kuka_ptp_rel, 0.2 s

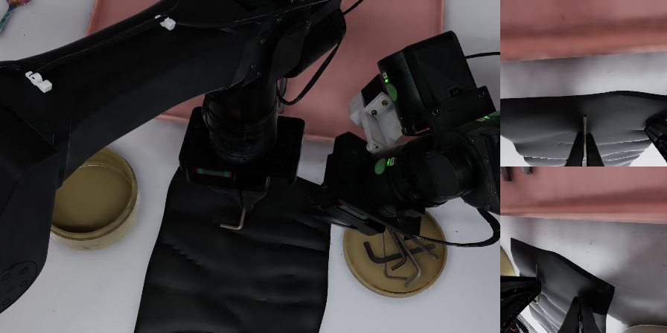R joints 24 101 51 -16 -27 41, 293 -85 17, 11 57 -81, -15 -80 -58, 0. L joints -42 138 117 -76 10 -32, 300 -14 23, -21 -5 -98, -17 -98 8, 2. Camera 3 1 701, 44 -3 -90, -1 -100 3

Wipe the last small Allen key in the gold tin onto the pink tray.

R: PTP_REL {A1 0.15, A2 0.03, A3 0.02, A4 0.08, A5 0.05, A6 0.15}
L: PTP_REL {A1 -1.36, A2 -3.66, A3 -6.44, A4 3.12, A5 -0.10, A6 -1.53}
L: GRIP(0.0)
